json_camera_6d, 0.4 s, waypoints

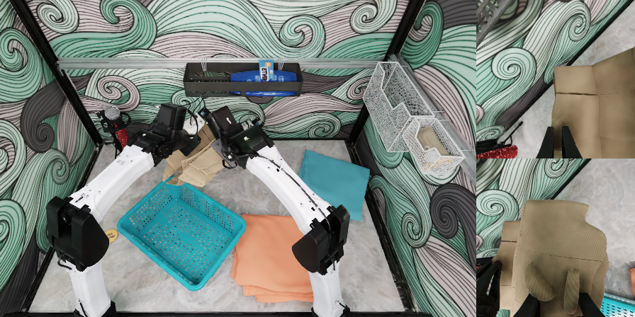R -26 -25 813, -11 -2 99, 70 70 9, 33. L -151 -80 882, 19 -22 96, 69 72 2, 9. Camera 890, 0 -65 -76
{"right": {"position": [-0.026, -0.025, 0.813], "rotation": [0.703, -0.709, 0.058, 0.703, 0.705, 0.092], "gripper": 0.033}, "left": {"position": [-0.151, -0.080, 0.882], "rotation": [0.697, -0.656, -0.289, 0.690, 0.723, 0.022], "gripper": 0.009}}

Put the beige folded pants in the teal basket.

{"right": {"position": [-0.094, 0.110, 0.738], "rotation": [0.677, -0.732, 0.074, 0.735, 0.677, -0.027], "gripper": 0.000}, "left": {"position": [-0.222, 0.039, 0.798], "rotation": [0.626, -0.749, -0.217, 0.751, 0.654, -0.093], "gripper": 0.000}}
